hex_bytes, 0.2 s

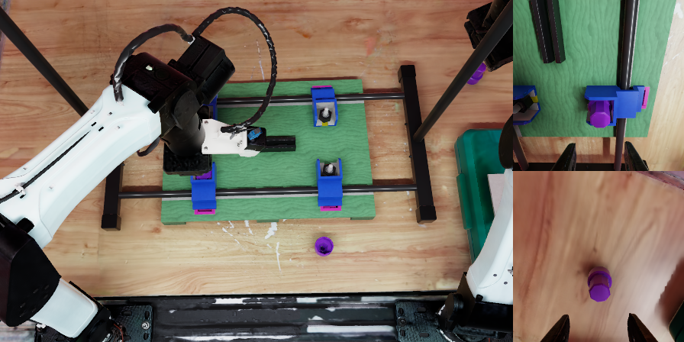R 396 758 474, 17 98 6, 34 0 -94, 49. L -119 719 265, 3 100 1, 2 1 -100, 37. Camera 846, -3 95 32, 100 3 0

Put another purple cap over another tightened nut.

81F7DC81F86581D73878D800800800800800800993
